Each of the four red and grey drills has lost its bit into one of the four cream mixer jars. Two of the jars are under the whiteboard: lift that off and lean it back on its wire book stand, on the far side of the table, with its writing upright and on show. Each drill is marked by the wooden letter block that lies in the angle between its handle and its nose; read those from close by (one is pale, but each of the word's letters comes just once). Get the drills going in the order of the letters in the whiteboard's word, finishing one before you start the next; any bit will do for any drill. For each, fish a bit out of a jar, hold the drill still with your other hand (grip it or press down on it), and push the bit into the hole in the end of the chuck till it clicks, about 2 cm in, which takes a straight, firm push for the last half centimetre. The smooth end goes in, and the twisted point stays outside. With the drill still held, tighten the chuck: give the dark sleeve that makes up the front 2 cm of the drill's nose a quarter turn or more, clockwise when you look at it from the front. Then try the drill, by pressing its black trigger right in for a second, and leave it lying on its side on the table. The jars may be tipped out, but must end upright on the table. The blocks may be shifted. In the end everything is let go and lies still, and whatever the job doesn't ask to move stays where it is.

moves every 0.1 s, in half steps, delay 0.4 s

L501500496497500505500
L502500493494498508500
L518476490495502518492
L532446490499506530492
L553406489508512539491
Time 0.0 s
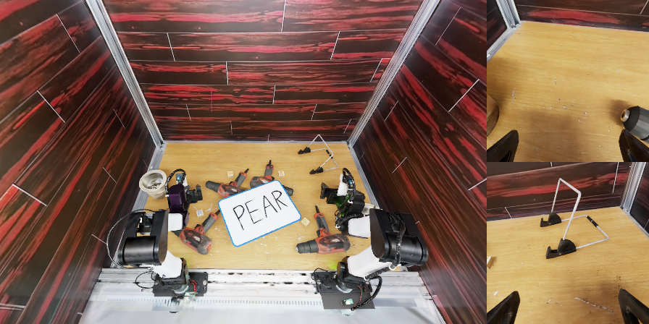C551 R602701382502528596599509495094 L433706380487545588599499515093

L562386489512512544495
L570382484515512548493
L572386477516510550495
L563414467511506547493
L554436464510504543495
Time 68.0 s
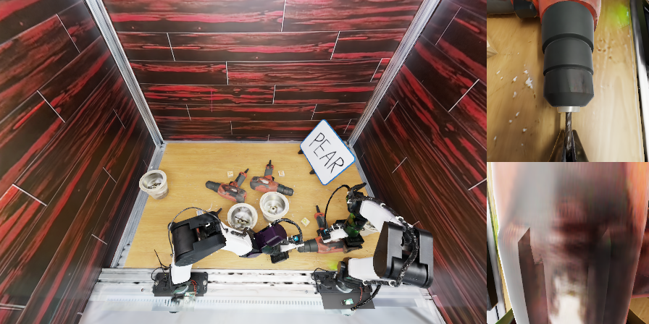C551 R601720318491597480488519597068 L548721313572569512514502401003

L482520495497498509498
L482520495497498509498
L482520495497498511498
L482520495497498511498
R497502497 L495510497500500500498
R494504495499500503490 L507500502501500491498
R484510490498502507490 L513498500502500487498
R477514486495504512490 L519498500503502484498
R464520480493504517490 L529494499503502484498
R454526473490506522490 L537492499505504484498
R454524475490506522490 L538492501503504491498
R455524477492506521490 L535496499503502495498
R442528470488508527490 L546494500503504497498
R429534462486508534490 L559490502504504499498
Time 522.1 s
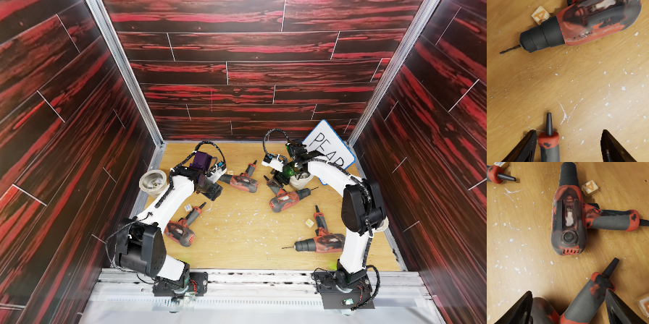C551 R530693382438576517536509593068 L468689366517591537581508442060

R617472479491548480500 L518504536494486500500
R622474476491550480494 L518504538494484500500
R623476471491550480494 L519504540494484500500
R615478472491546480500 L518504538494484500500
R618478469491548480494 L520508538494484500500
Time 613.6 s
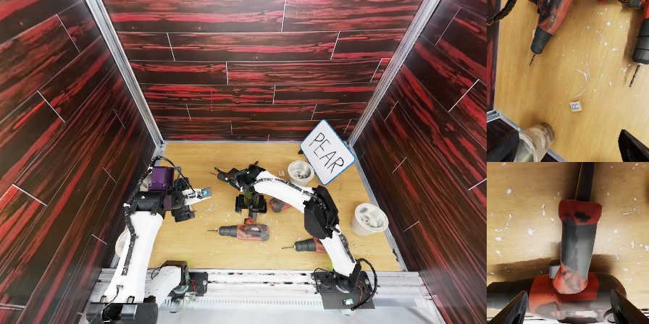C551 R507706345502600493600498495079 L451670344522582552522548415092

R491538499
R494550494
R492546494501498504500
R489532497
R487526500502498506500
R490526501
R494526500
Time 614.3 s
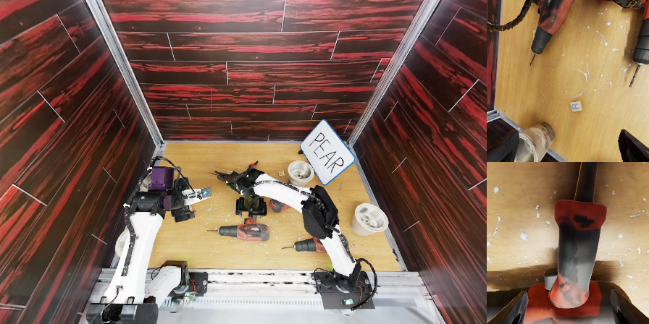C551 R507712344503600493600497496079 L451670344522582552522548415092

R495526497
R495526497
R495528497
R497524497
R498524494498500501500
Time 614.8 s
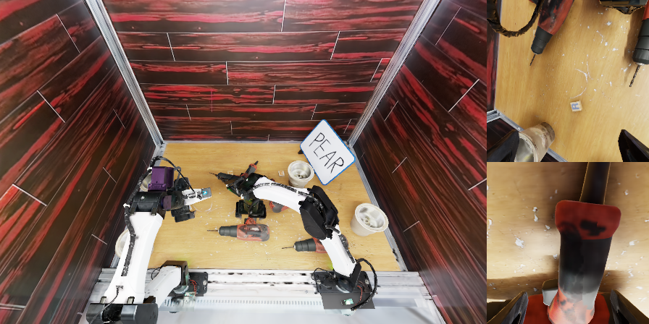C551 R507716343502600494600498496079 L451670344522582552522548415092

R500524494
R498522494
R498518494
R497514497
R497512497
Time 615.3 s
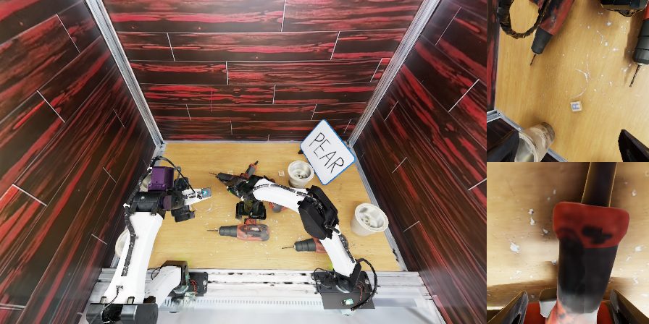C551 R507718343501600494600498496079 L451670344522582552522548415092

R499512496498500501460
R499510496497500499460
R499510496497500499460
R496510495496500501460
R494510495498500501460
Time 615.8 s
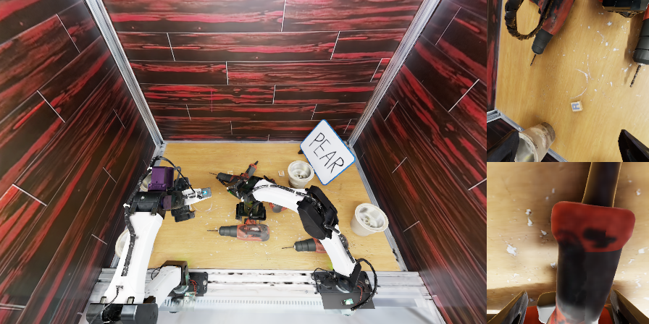C551 R507720343501600494600498496070 L451670344522582553522548415092

R496510495498500501460
R497508497
R497508497
R497508497
R497508497
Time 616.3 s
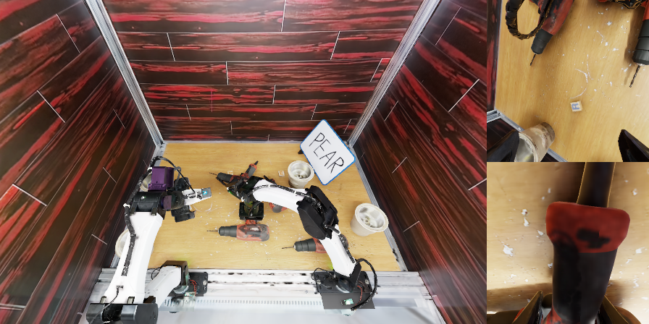C551 R507720343502600494600497496049 L451670344522582552522548415092

R499508496
R499508496
R497508497
R497508497
R497508497
R497508497
R499508496
R499508496
R499508496
R497508497
R497508497
R497508497
R497508497
R497508497
R499508496
R499508496
R497508497
R499508496
R499508496
R497508497
R497508497
R499504498500500500530
R500498500500500500530
R502498499500500500525
R509486501
R510470505502500499500
R512464505501500497500
R516446503
R518426503501500496500
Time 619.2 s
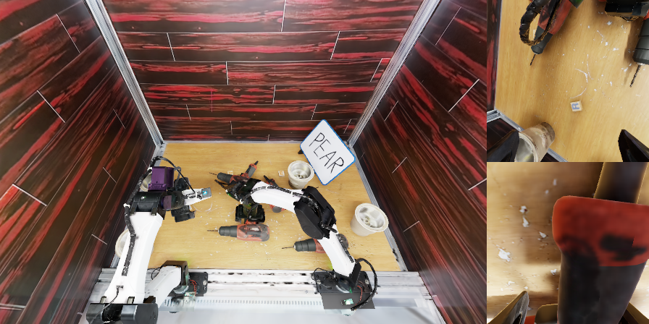C551 R506723342502600492600497497077 L451670344522582552522548415092

R515402508
R514384510
R522372516507500502500
R529366520512498505500
R559358527520498510508
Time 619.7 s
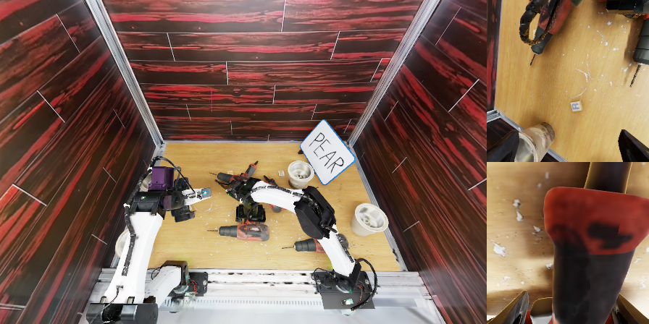C551 R507722341504599491600496497077 L451670344522582552522548415092

R580342535530498516508
R575366533528498514508
R593378533532498515500
R610396528533498512500
R619406523535498512500
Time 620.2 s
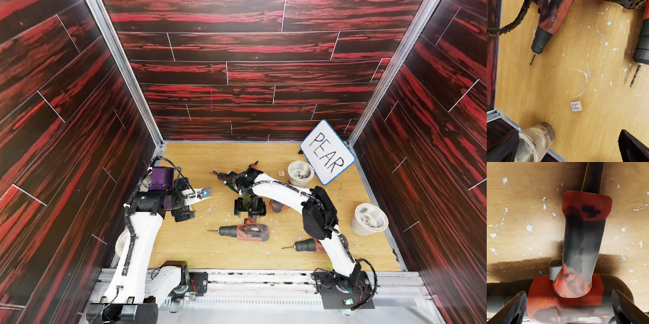C551 R507706343501600493600499497083 L451670344522582552522548415092

R608398531538498515500
R595402535541498516500
R567426527533496512500
R570434522530496509506
R569436520530498509506
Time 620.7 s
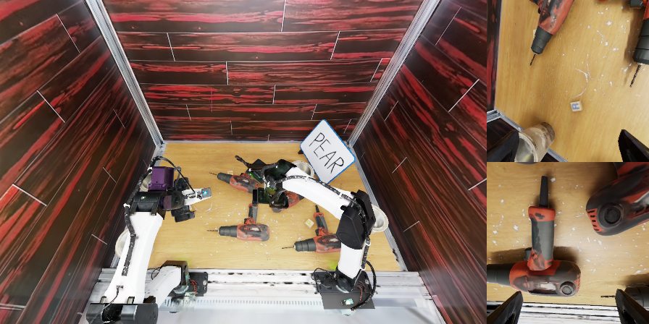C551 R525691346493600505600507495088 L451670344522582552522548415092

R574432516531500511500
R570430515533500511500
R552436513528498510500
R543446509525498507500
R538454509523500505500
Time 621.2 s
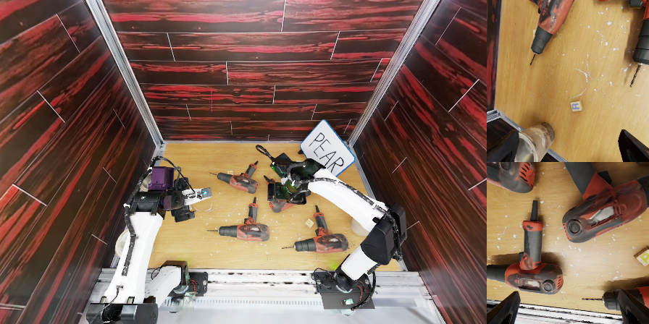C551 R538683349487598517599514496094 L451670344522582552522548415092

R538456507520502504500
R537452505520502504500
R535452506520502504500
R535454504520502504500
R535456504518502505500
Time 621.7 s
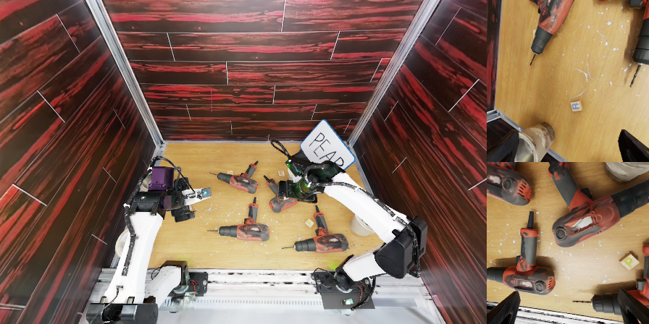C551 R545679350484595525598518495094 L451670344522582552522548415092

R531456505518502505500
R527458504518502505500
R520460502516500505500
R518460503516500503500
R516460503516500503500
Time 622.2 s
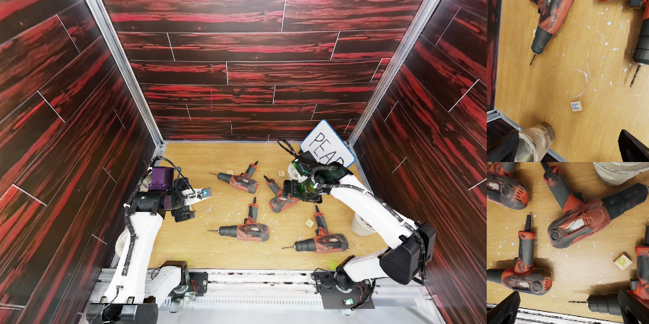C551 R549678350483595528598519494094 L451670344522582552522548415092

R516460503516500503500
R516460503516500503500
R514464504514500504500
R509476503511500501500
R504488505
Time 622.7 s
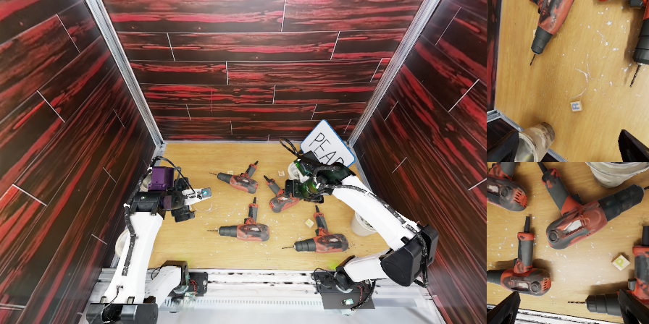C551 R550677350483594529598520494094 L451670344522582552522548415092

R500494506
R499496504
R499496504
hold
hold
